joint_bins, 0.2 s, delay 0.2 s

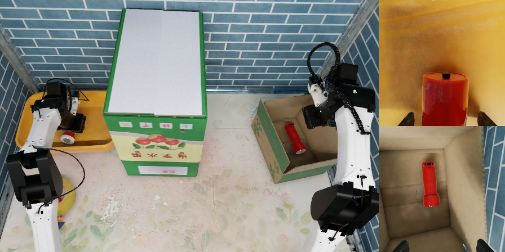R joints -13 122 132 -77 7 -24, 466 -433 236, 35 -19 -92, 12 -96 25, 63. L joints 9 149 131 -53 0 16, 569 391 21, 32 5 -95, -11 -99 -9, 60. Camera -5 5 963, 52 -5 -85, -2 -100 4

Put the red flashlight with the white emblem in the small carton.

128 128 128 128 128 128 172 128 128 128 127 129 128 69
